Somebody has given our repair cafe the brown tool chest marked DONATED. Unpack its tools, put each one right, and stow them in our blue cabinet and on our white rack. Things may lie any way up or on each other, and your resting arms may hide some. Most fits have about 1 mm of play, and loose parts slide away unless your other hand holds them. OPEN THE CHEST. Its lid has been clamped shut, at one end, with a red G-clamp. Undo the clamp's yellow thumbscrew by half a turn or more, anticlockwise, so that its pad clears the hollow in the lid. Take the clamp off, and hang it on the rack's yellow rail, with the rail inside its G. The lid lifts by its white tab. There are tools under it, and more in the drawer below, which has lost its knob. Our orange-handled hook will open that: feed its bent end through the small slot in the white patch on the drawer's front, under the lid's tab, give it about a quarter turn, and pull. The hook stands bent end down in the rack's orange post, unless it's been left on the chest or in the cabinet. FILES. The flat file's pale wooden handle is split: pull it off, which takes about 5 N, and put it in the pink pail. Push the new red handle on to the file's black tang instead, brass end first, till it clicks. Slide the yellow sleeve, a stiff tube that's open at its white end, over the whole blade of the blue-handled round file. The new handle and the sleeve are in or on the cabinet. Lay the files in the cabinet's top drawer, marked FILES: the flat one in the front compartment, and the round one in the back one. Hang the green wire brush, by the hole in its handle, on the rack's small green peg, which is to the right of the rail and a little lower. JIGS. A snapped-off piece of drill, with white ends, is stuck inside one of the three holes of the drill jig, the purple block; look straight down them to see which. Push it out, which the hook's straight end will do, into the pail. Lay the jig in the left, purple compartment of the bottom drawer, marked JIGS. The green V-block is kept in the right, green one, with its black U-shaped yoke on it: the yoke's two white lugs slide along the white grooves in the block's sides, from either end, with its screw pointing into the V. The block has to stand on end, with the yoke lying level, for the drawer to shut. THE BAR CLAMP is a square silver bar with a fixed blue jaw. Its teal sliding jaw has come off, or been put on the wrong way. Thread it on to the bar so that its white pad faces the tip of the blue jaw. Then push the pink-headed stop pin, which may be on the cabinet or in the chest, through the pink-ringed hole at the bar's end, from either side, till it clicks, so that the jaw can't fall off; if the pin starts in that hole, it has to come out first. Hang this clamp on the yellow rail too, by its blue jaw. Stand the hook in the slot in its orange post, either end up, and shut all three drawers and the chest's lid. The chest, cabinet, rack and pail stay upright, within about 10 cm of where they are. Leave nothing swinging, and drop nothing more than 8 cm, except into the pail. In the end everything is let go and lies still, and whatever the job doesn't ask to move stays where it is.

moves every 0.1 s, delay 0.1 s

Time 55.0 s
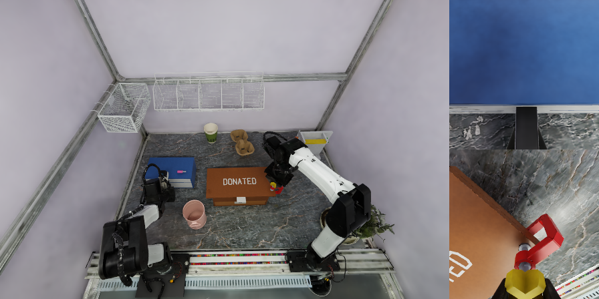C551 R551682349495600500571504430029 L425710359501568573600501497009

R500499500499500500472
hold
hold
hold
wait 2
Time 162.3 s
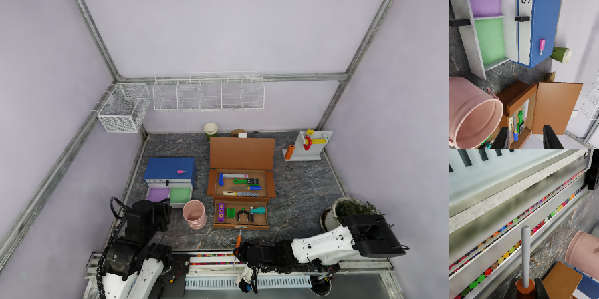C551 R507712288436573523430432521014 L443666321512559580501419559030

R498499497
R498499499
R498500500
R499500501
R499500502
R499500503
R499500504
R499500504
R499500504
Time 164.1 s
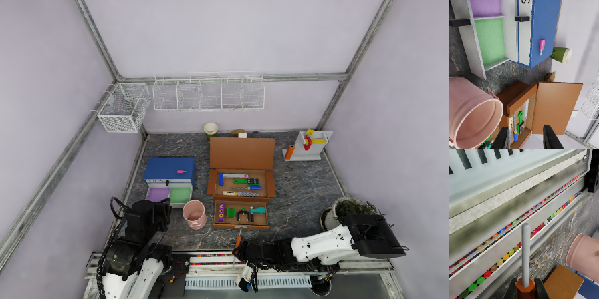C551 R507712288436574521429433522014 L443666321512559580501419559030

R499500501502503501490
R499499502503503501490
R499496508505506501490
R498496509506506501490
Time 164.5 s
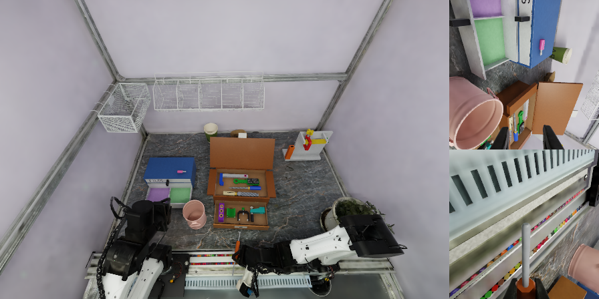C551 R506714283436575515428434521014 L443666321512559580501419559030

R499495512507507501490
R500496516507507501490
R502497519508508501490
R502497520508508501490
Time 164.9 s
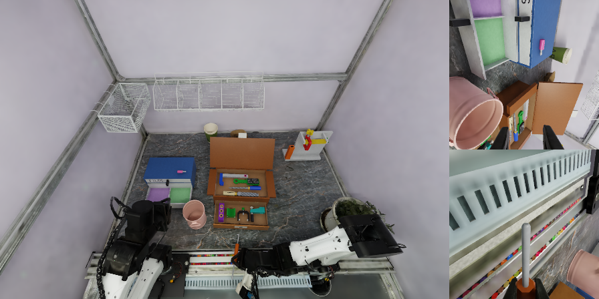C551 R505713280435575513428434521014 L443666321512559580501419559030

R502497520508508501490
R502497520508508501490
R502497519507508501490
R502497517506507501490
R502498513505505501490
R501498510504504500490
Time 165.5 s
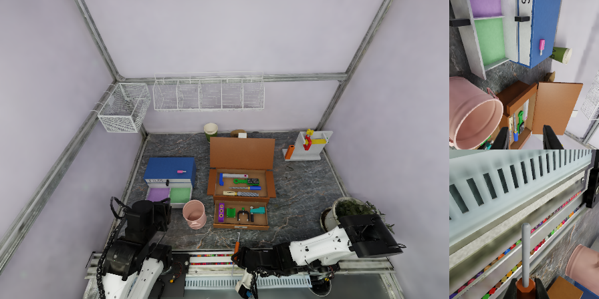C551 R506713283435574517429433521014 L443666321512559580501419559030

R501499507503503500490
R501499503
hold
hold
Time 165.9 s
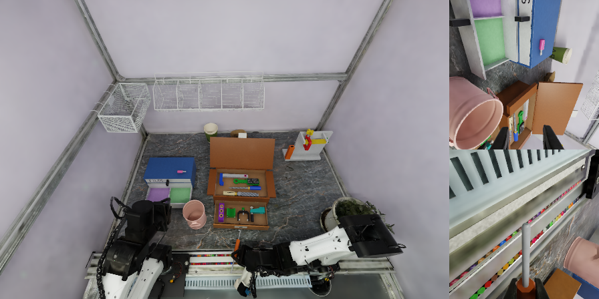C551 R506713285436573522430432521014 L443666321512559580501419559030

hold
hold
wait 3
R505493497500500497490 L502501500500506507500
R509485495500500494490 L504502500501512513500
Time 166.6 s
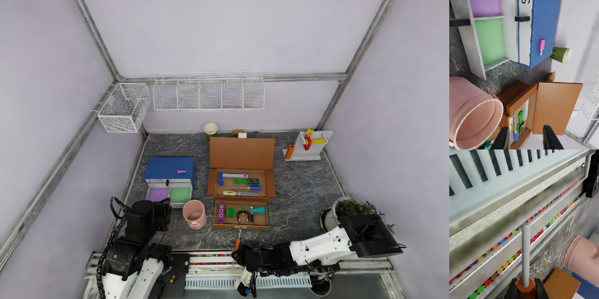C551 R506713285436574523429432521014 L443666321512559580501419559030

R510479485500496497490 L507503500500516517500
R509479475499492500490 L508504500500518519500
R516492469500489500490 L508504501499519519500
R520500469500488498490 L507504501499518520500
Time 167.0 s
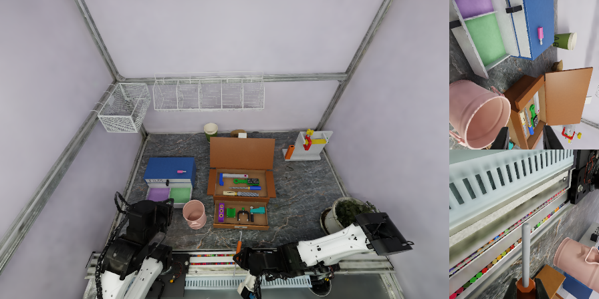C551 R508705280434573518429431518014 L446667321517560578522420556030

R521506474501489498490 L507502501499519520500
R522509479501490497490 L509500500500520520500
R518510484501492497490 L507498500501520521500
R515508486501493497490 L506499499501521522500
